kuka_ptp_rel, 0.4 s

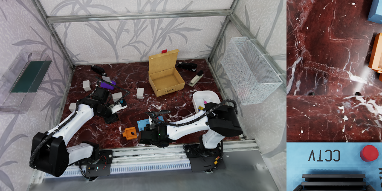R joints 84 92 44 -28 43 69, 141 -29 50, 69 11 -71, 16 -99 0, 64. L joints -19 65 41 -48 16 43, 200 179 92, 18 -37 -91, -91 -41 -2, 43. Camera -199 32 872, 57 -2 -82, -6 -100 -2

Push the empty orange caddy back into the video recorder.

R: GRIP(22.3)
L: PTP_REL {A1 -9.61, A2 -11.70, A3 -10.21, A4 1.17, A5 0.03, A6 -1.23}
L: GRIP(41.3)
